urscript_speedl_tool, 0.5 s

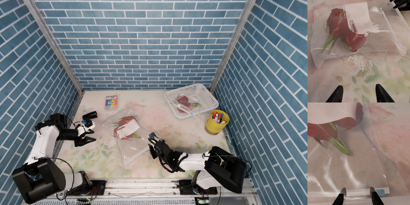R -11 829 355, -49 55 68, 81 -1 59, 35. L -345 725 354, 63 72 29, 43 -2 -90, 51. Camera 889, 0 77 64, 100 0 0

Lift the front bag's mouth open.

speedl(in_tool([0.206, 0.004, -0.072, 0.04, 0.14, -0.02]), a=5) # right
rq_move(161) # right
speedl(in_tool([0.000, 0.000, 0.000, 0.00, 0.00, 0.00]), a=5) # left
rq_move(120) # left
